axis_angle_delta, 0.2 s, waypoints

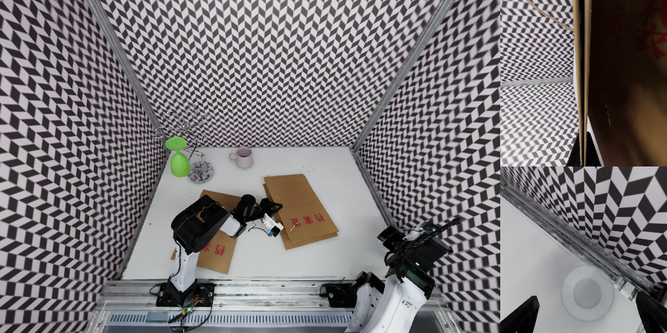R 155 -476 129, 54 -59 -60, -74 -68 0, 93. L 317 -58 64, 35 -91 -23, -11 21 -97, 2. Camera -42 66 798, 63 1 -78, 0 -100 -1

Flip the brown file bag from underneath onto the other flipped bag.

right position: 0.0 -0.1 0.1; rotation: 0.89 -0.45 -0.12 0.6; gripper: 9.4
left position: 0.0 0.5 -2.4; rotation: 1.00 0.00 -0.04 4.0; gripper: 1.3
